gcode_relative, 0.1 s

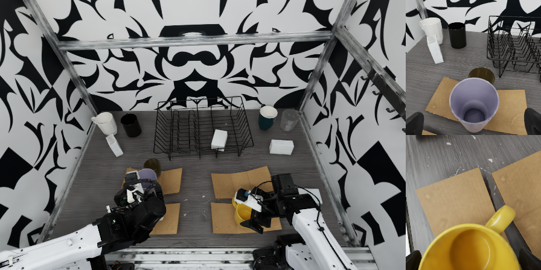R 151 -200 91, 24 60 -77, 93 -37 0, 95. L 239 159 193, 93 13 -34, 13 -99 -1, 95. Camera -101 -44 868, 62 -3 -78, -9 -100 -3

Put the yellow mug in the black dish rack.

G4 P0
